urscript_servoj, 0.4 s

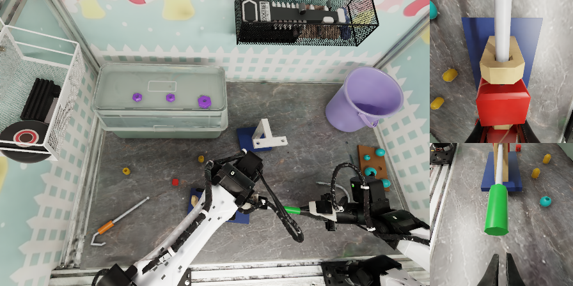R joints 11 64 25 -25 -51 -59, 183 -139 83, 12 80 -58, 99 -13 2, 7. L joints -42 93 74 -70 0 57, 214 115 111, 1 -1 -100, -99 14 -1, 26. Camera 127 179 750, 40 -8 -91, -4 -100 7
servoj([0.1934, 1.1239, 0.4416, -0.4425, -0.8838, -1.0304]) # right
rq_move(237) # right
servoj([-0.7387, 1.6210, 1.2854, -1.2291, -0.0008, 0.9908]) # left
rq_move(184) # left

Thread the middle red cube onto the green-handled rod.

servoj([0.1889, 1.1184, 0.4338, -0.4529, -0.8933, -1.0306]) # right
rq_move(238) # right
servoj([-0.7267, 1.6219, 1.2321, -1.1740, 0.0001, 0.9934]) # left
rq_move(255) # left
